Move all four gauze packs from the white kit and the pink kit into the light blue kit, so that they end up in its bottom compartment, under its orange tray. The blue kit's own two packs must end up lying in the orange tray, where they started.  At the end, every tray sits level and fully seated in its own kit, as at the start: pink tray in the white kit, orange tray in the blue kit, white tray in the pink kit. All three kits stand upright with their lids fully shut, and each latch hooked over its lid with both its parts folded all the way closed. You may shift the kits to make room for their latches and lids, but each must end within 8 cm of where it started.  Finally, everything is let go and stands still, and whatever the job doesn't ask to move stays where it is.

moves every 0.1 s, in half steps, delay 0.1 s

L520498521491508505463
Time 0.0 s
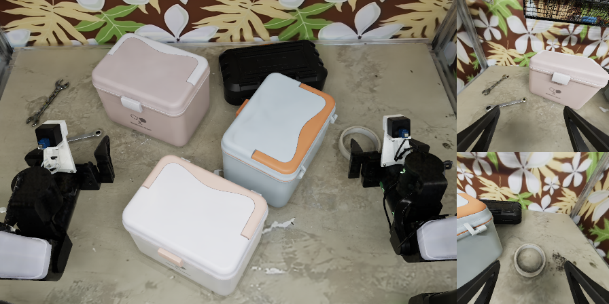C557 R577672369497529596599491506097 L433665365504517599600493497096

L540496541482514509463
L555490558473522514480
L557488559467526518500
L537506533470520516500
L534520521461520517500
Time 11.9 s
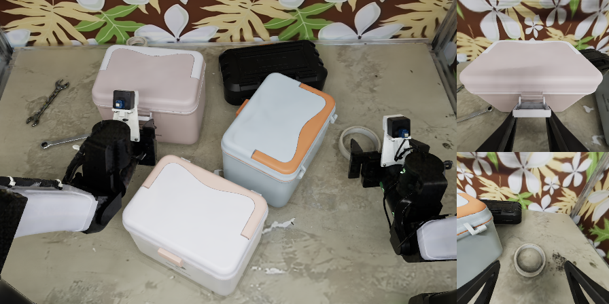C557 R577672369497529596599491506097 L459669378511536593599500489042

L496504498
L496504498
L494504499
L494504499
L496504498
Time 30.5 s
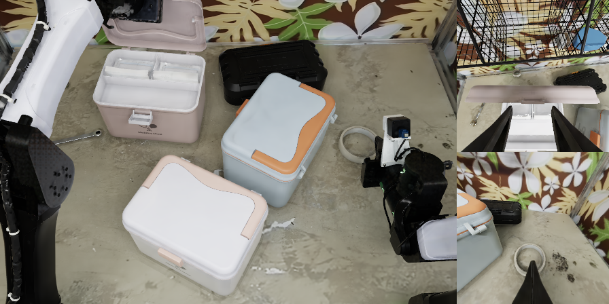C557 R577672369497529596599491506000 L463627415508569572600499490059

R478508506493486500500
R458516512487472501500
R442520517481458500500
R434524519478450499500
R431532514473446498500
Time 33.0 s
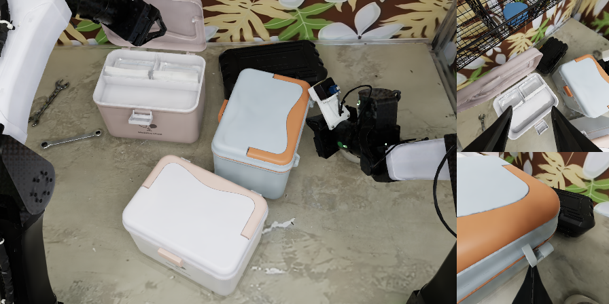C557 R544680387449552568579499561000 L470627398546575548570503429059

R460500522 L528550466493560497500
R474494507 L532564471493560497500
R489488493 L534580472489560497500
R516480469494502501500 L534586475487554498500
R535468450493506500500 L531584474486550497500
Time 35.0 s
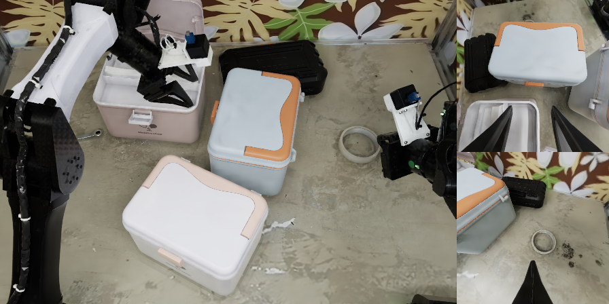C557 R574662360472564571593500536000 L487654383565576496487506401059

R538490439483504499500 L507528484483504496500
R534480448487504498500 L507528484483502496500
R516482462492500498500 L506526487483502496500
R511488465493498500500 L508526486483502496500
R509490469493498500500 L506524487483502496500
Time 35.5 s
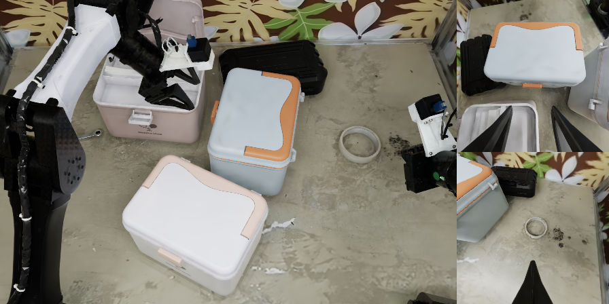C557 R582660352478570568595500530000 L487656382565576493486503401059

R512486474494498501500 L504516491489500497500
R505482478 L501504494
R503482482498496501500 L501494497
R502484480 L499494498
R503482482498498501500 L499496498
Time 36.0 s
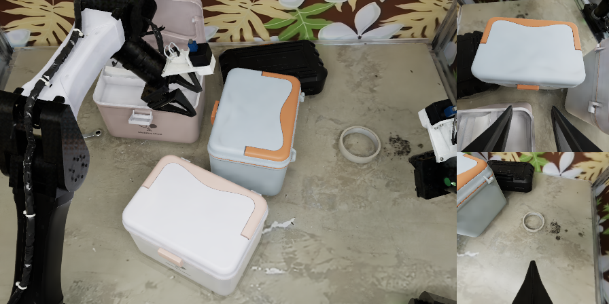C557 R586660348480572567596501527000 L488658381566574489486499401059

R504482483 L500496500
R497482488 L500496500
R494486490 L500496500
R491486494 L498496501
R492486495
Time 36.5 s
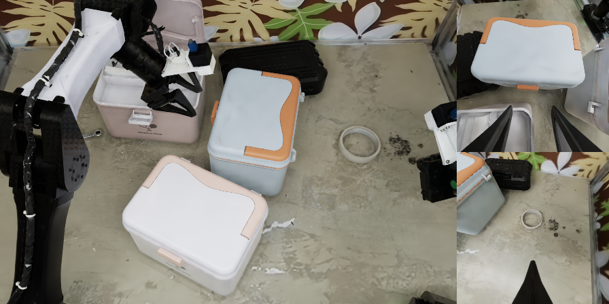C557 R587659347481573566596501526000 L488658381566574489486498401059

R492486495 L500496500
R492486495
R493488497
R494492499
hold
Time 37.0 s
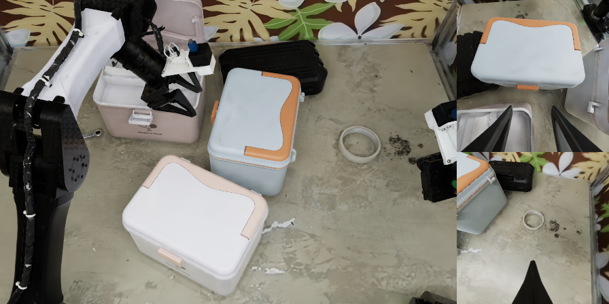C557 R586657346480572566596501528000 L488658381566574489486498401059

hold
hold
hold
L498496501
L499508479504504514485
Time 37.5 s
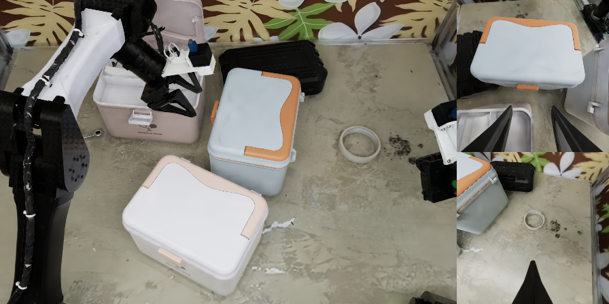C557 R586657346479572566596502529000 L488658381566574489486498401059

L502522457507508526485
L502534438510510539491
L505534436515512543500
L510548463517508539500
L515564491516502533500
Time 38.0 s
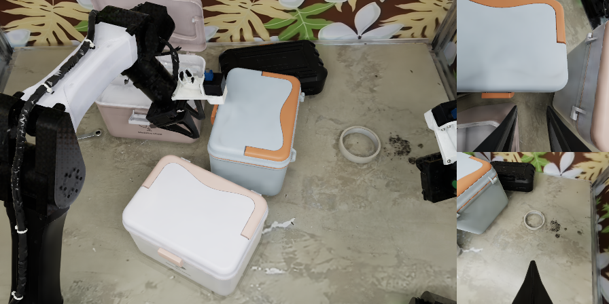C557 R586657346479572566596502529000 L490664367550585485478496402045

L521554508512496523500
L528538511509492515500
L529518508508486509500
L531512500505482504500
L535506495506480501500
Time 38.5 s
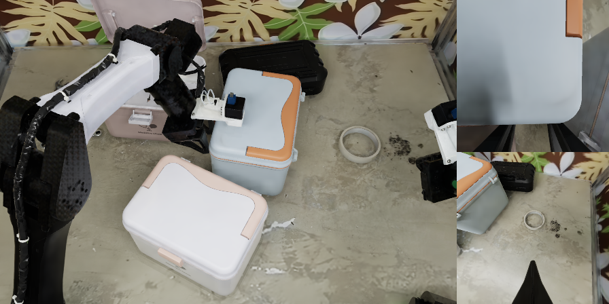C557 R586657346479572566596502529000 L494672365541591489483496402045

L537494496507478500500
L539490499508478497500
L539490499508476497500
L540492501508476497500
L540492501506476499500
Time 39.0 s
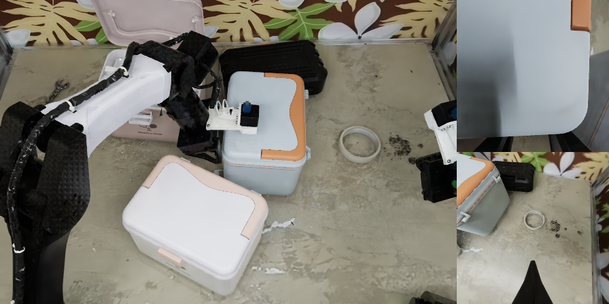C557 R586657346479572566596502529000 L500672361540591493495495400045

L531484509507478496500
L520478513507482493500
L496458524508486483500
L476440534509492476500
L477442547510496466500
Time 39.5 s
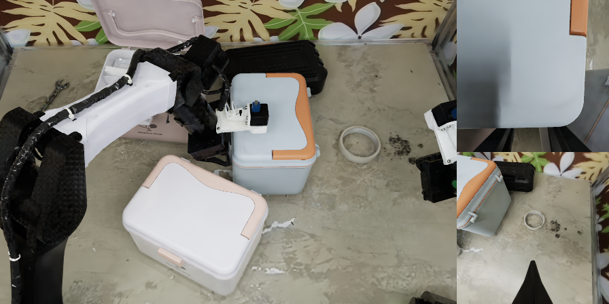C557 R586657346479572566596502529000 L502669360544590498504495400045

L481456557508498464500
L495474553508502467500
L506484536507506472500
L513490532507508477500
L510498531506508480500
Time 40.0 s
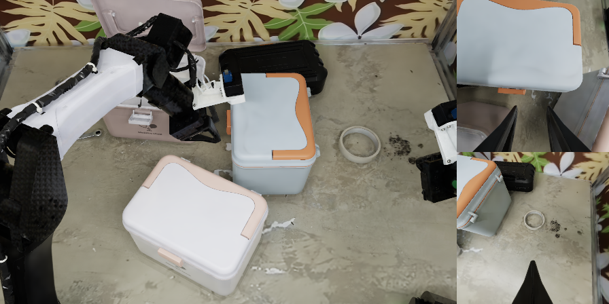C557 R586657346479572566596502529000 L498662368559580502508496400045

L507502534505506481500
L505506535504506483500
L506510536504504483500
L508512535505504485500
L509510537505504485500
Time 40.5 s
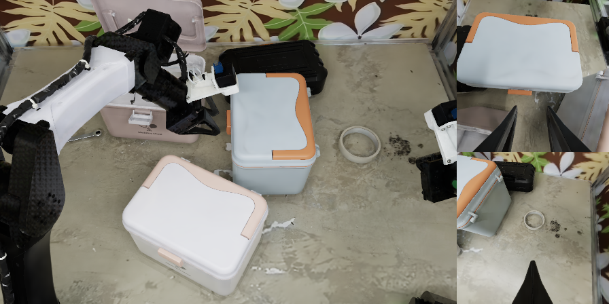C557 R586657346479572566596502529000 L498660371567574502507496400045

L507512531505504490500
L506514525503504493500
L506512522504504495500
L505512520504504495500
L504512521505504497500
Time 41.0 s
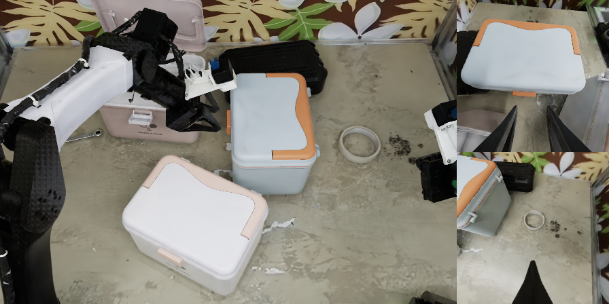C557 R586657346479572566596502529000 L498660372569572502507496400045

L504514521503504498500
L504512518
L503506512
L500498504
L501496502
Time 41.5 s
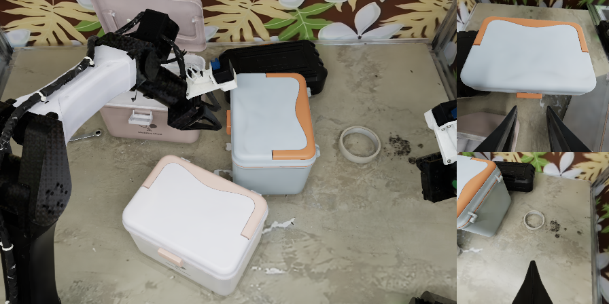C557 R586657346479572566596502528000 L498662375570571502505497400045

hold
hold
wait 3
L502510503501504502515
L505522509499508503515
L504522507499506503509
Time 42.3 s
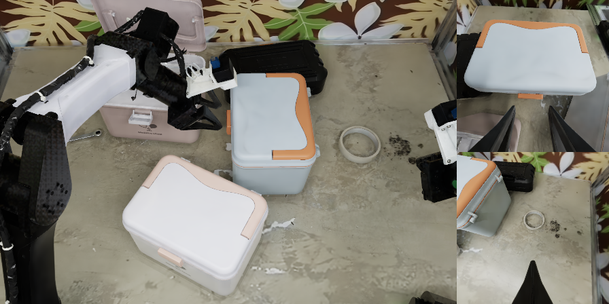C557 R586657346479572566596502528000 L499662376570571502504500400059

L507532500498506504500
L507530493495504503500
L510528494
L509526495
L509524495
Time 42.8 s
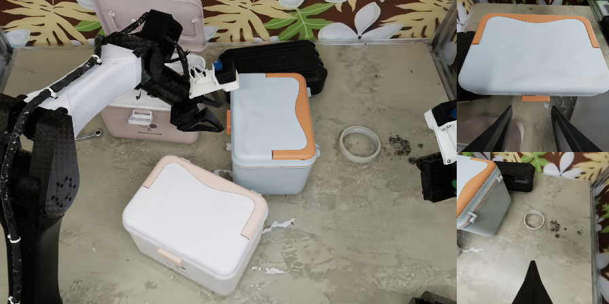C557 R586657346479572566596502528000 L499666378570572501502499400059

L510522494
L514526492
L514532489
L512534488495500503500
L509534488493500504500
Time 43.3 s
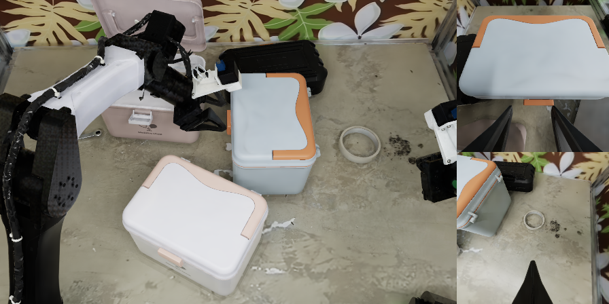C557 R586657346479572566596502528000 L501666379571571502502501400059

L506530487493500504500
L506528487493500504500
L506526487493500504500
L506526487493500504500
L506522487493500504500
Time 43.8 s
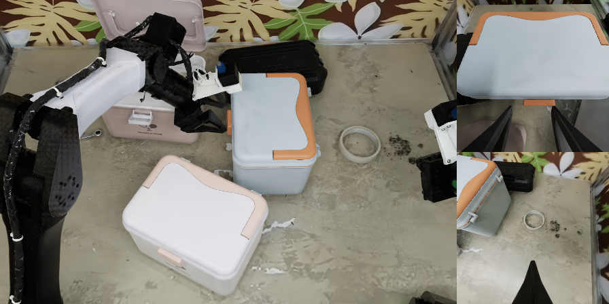C557 R586657346479572566596502528000 L501668378570571501501500400059

L504516491495500503500
L496508498
L490502504
L492502503
L492502503
L494502501
L494502501
L494502501
L494502501
L494502501
L494502501
L496500500
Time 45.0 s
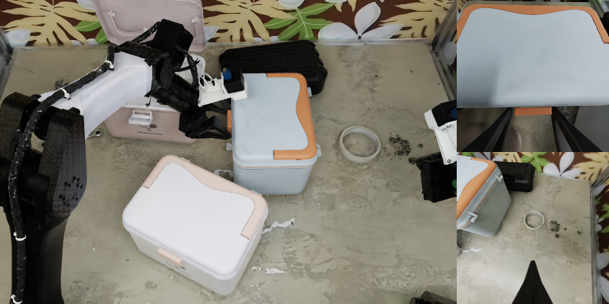C557 R586657346479572566596501528000 L503670376570572499500499400059

hold
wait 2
L497500499500498500475
L498500501500498500475
L499500498500500500485
L501500497498500501492
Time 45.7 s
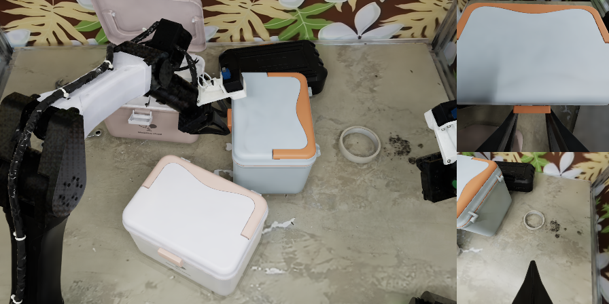C557 R586657346479572566596501528000 L503670377570572500500499400042

L501500497498500501492
L501500497500500500492
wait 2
L506498501500490500490
L510496505502482499490
L512496509502474499490
L517494513503470501490
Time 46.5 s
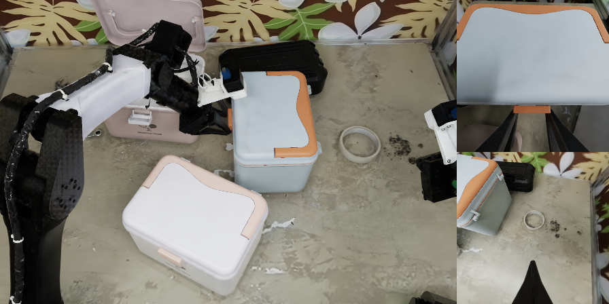C557 R586657346479572566596501528000 L503670377570571504506499400042

L520496506501466502490
L525496499499462503490
L519504486495462510490
L513510480492464517490
L505510481490476522490
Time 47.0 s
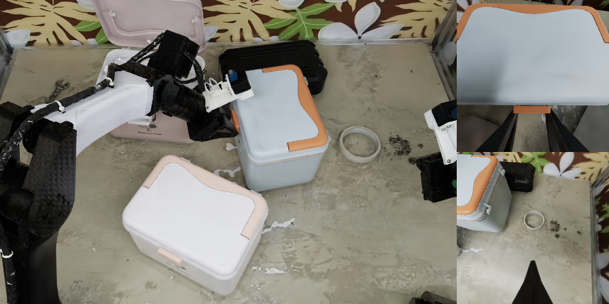C557 R586657346479572566596501528000 L506670375566573516524499403042

L495510480488486526490
L489512479486494530490
L485512476483498534490
L485510479482502539490
L485506479480504543490
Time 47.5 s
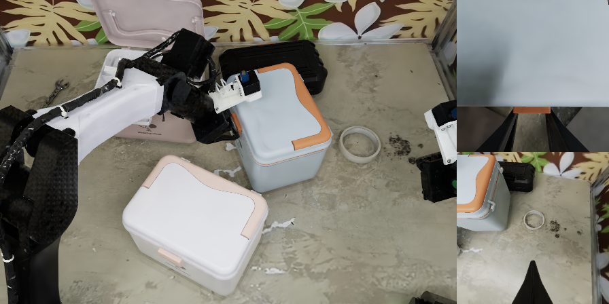C557 R586657346479572566596501528000 L505669374552584516531499405042

L484502477480504548490
L483500473478504549490
L487494475479504546490
L489488479481504542490
L501484486488506526490
